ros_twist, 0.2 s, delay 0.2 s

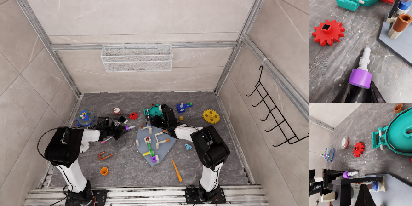R 413 -33 94, 55 66 -51, 13 -68 -72, 0. L 391 153 15, 45 -61 -65, -80 -59 0, 28. Camera -104 -50 896, 64 0 -77, -2 -100 -1

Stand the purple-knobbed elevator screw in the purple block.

right_twist: {linear: {x: -0.007, y: -0.005, z: 0.005}, angular: {x: 0.00, y: 0.00, z: 0.00}}
right_gripper: {position: 0.000}
left_twist: {linear: {x: -0.041, y: -0.005, z: 0.054}, angular: {x: 0.27, y: -0.02, z: -0.23}}
left_gripper: {position: 0.018}
